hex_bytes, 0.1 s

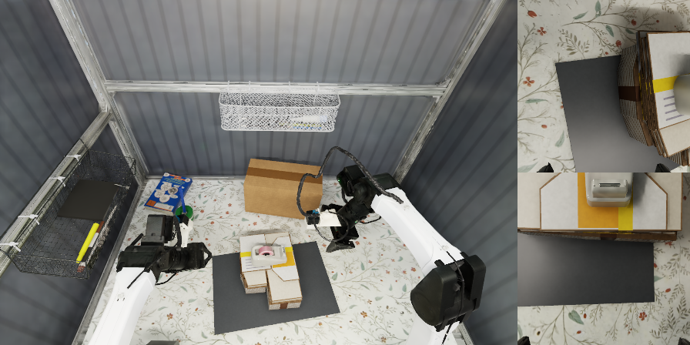R 202 696 402, -42 91 -3, -10 -1 99, 84. L -175 721 345, 38 83 41, 91 -41 -2, 60. Camera 902, 0 72 69, 100 0 0

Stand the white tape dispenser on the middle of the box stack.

7DE7FE7EE80C8018001658008008008008008005B5
